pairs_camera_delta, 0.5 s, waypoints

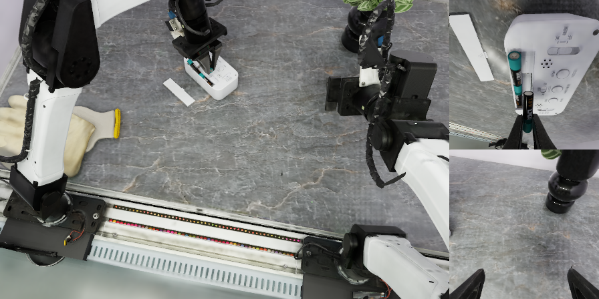R 253 -136 675, -5 -51 86, 100 -6 2, 91. L -36 -188 768, 19 54 82, 76 -61 23, 9. Camera 710, -1 -40 -92

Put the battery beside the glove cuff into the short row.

R: position x=+0 y=-1 z=+0 rotation rx=+0.4 ry=+0.0 rz=+0.0 grip=-1 | L: position x=-2 y=+2 z=+10 rotation rx=+0.8 ry=-1.0 rz=-0.1 grip=-9
